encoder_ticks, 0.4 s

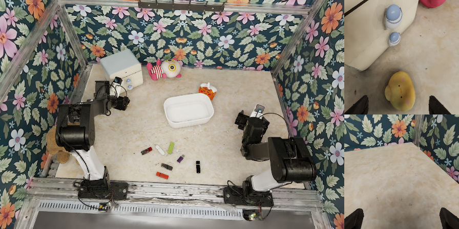R joints 3 83 14 52 21 8, 354 -353 98, 90 -32 -30, -34 -94 1, 92. L joints 5 100 52 2 17 14, 443 296 65, 67 -23 -70, -30 -95 1, 73. Camera -197 30 944, 54 0 -84, 4 -100 2
2078,2997,2210,2637,2288,2134,92,2105,3191,2644,2075,2239,2210,73

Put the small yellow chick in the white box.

2078,2997,2210,2637,2288,2134,92,2040,3271,2759,1940,2083,2069,73
